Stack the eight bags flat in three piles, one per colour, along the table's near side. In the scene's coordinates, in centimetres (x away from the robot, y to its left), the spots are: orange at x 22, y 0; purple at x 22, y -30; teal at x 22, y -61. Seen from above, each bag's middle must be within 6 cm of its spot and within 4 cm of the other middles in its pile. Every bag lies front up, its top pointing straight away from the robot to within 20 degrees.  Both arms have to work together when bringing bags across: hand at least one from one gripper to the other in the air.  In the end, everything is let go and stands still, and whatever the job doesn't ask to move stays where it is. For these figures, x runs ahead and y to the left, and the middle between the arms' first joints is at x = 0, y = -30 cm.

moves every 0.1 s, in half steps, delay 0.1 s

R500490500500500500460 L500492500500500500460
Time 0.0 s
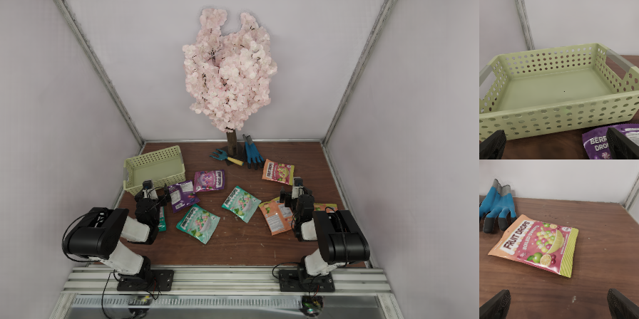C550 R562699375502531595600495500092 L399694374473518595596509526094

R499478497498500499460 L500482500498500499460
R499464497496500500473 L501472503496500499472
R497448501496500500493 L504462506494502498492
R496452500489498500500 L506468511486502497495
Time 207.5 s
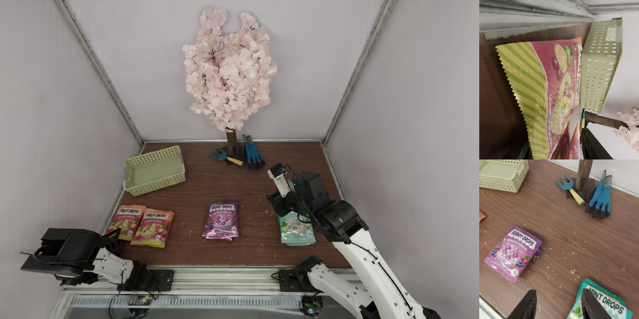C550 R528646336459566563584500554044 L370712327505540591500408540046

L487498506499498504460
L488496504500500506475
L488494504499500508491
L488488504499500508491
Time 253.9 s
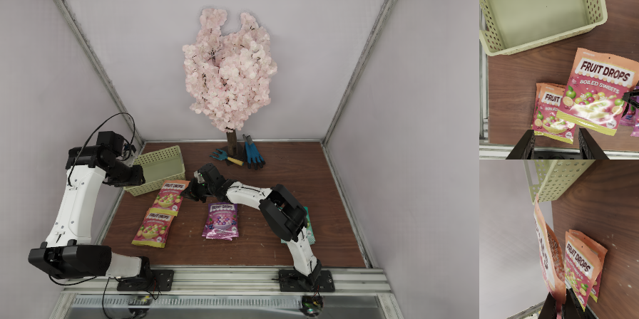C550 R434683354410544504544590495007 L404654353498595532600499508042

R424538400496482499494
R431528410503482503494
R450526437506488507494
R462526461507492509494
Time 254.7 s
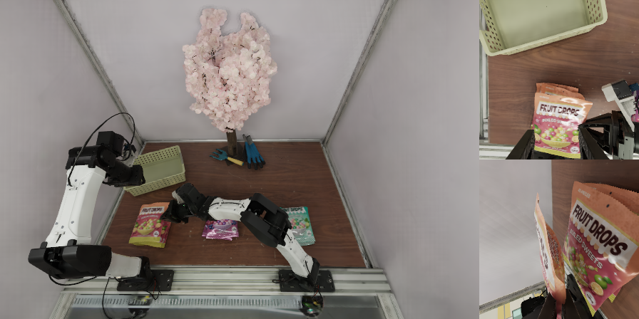C550 R418691333410543490543590502007 L404654353498595532600499508042

R501510498
R501510498
R501510498
R501512496
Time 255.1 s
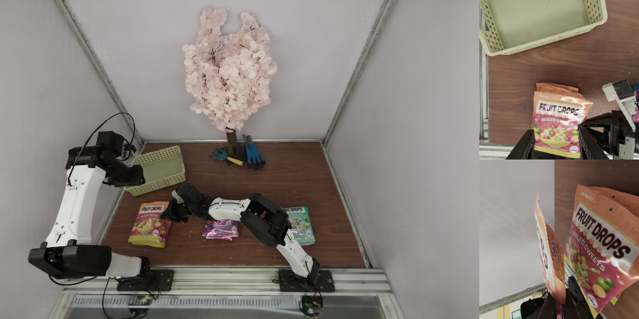C550 R418690334410542491542591503007 L404654353498595532600499508042

R502512494
R501510496
R501506498
hold
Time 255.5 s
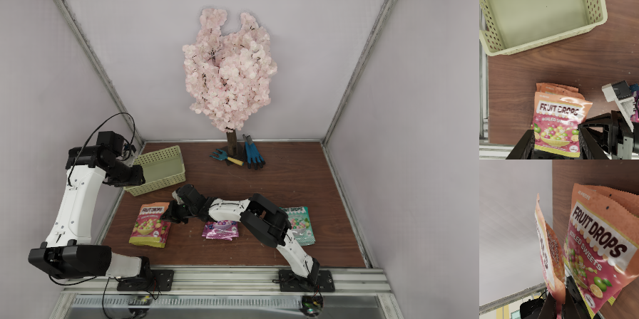C550 R418692333410543491543590503007 L404654353498595532600499508042

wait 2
R496510499
R495520496
R493530495
R493532495
R494526498499500502507
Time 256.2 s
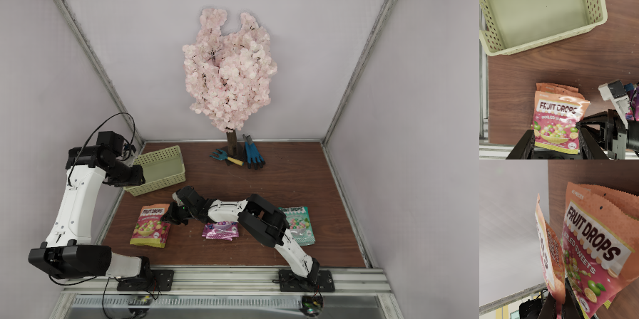C550 R418695333410543491543590502007 L404654353498595532600499508042

R498518499
R497508501
R499506502
R500506500
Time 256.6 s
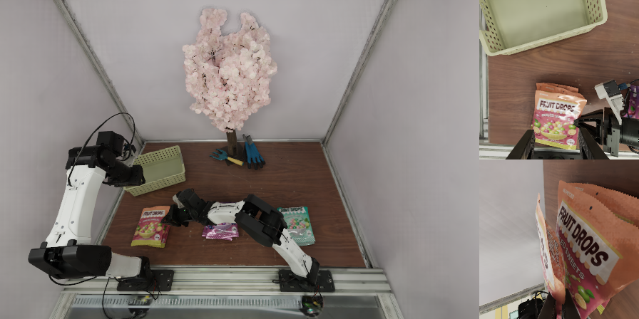C550 R417698332410543491542591503007 L404654353498595532600499508042

R500504500
R501504498
R503504499
R503504499
R501504498
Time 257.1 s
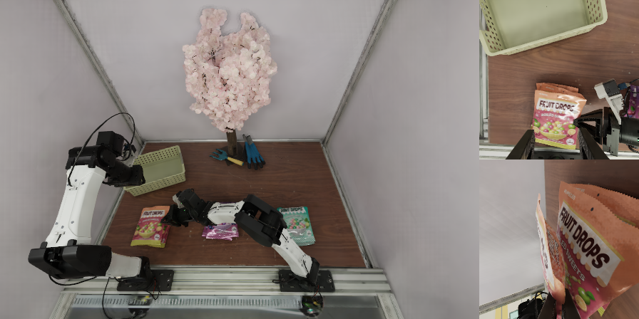C550 R417699332410542491542591503007 L404654353498595532600499508042

R501504498
R501504498
R503504499
R501504498
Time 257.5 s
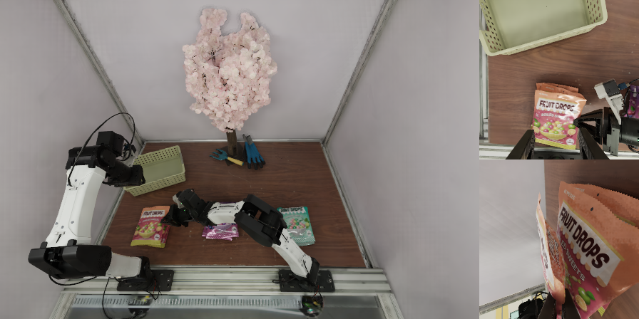C550 R417699332410542491542591503007 L404654353498595532600499508042

hold
hold
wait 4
R500504500501500498514
R500504500
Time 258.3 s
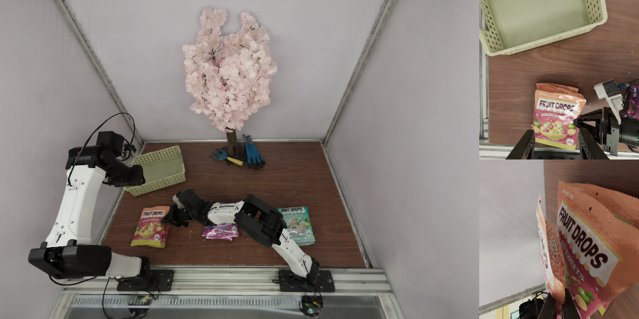C550 R417699332410542491542591502009 L404654353498595532600499508042

R498506499
R497508501501500498492
R496508500
R495506502500500500504
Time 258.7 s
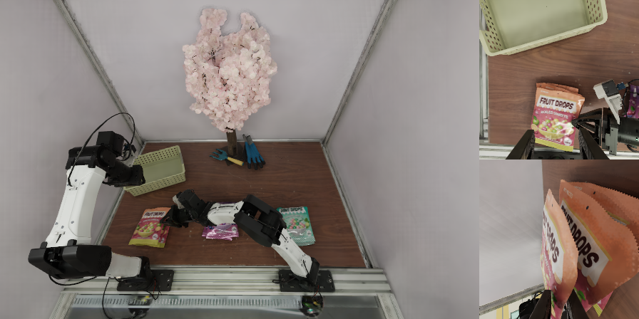C550 R417700332410542491542591502015 L404654353498595532600499508042

R493502501502500501513
R492498503502500501510
R492496503502500501506
R492492503
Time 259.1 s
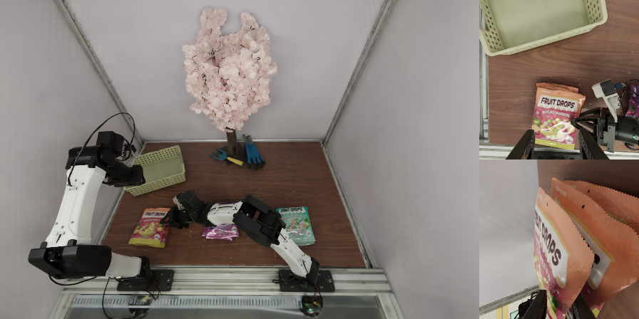C550 R417702332410543490543590502026 L404654353498595532600499508042

R494490504
R494490504
R494490504
R494492504
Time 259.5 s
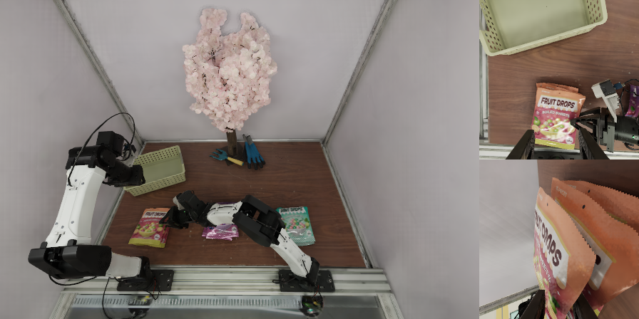C550 R417701332410543491543590502028 L404654353498595532600499508042

R497496503
hold
hold
hold
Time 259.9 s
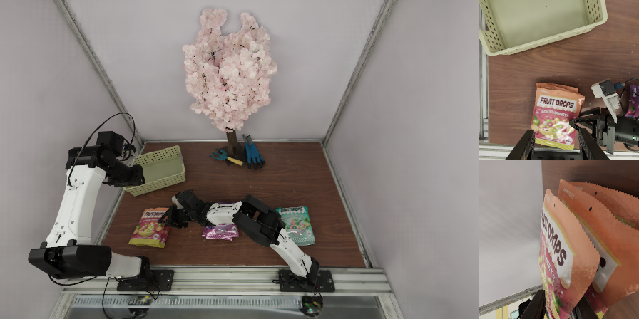C550 R416700332410542491542591502028 L404654353498595532600499508042

R506502500
R513502501
R525500503
R535500503
R546494503
